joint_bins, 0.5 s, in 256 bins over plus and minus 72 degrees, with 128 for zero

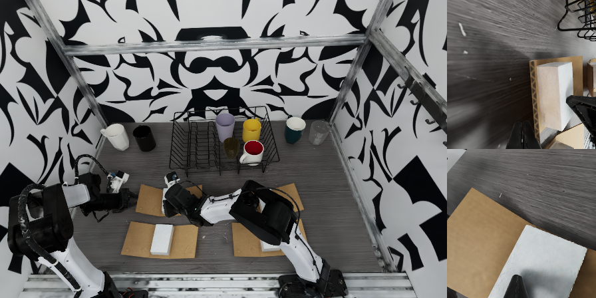R joints 57 125 73 15 9 30, 328 153 47, 56 58 -60, 49 -81 -32, 0. L joints 16 108 54 -28 52 11, 341 265 40, 29 -73 -62, -10 -67 74, 0. Camera -101 -44 868, 62 -3 -78, -9 -100 -3

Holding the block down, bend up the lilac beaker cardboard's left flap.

128 128 128 128 128 128 0 113 116 119 144 128 103 0
